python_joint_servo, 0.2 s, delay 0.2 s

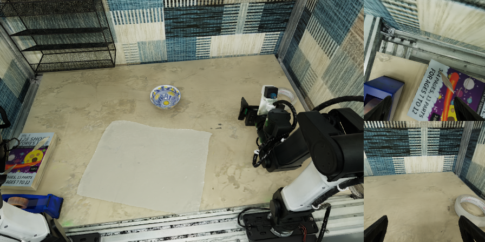R joints 1 89 11 72 7 2, 365 -322 123, 99 -12 -12, -12 -99 -2, 92. L joints 29 85 61 -60 -22 -75, 203 486 104, -12 38 -92, 97 25 -2, 81. Camera -136 -15 718, 60 -6 -80, -11 -99 -1
right.servo_j([0.012, 1.552, 0.191, 1.258, 0.114, 0.036])
right.gripper.move(0.092)
left.servo_j([0.505, 1.477, 1.057, -1.055, -0.390, -1.304])
left.gripper.move(0.081)

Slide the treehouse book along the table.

left.servo_j([0.501, 1.577, 1.145, -1.039, -0.449, -1.394])
left.gripper.move(0.083)
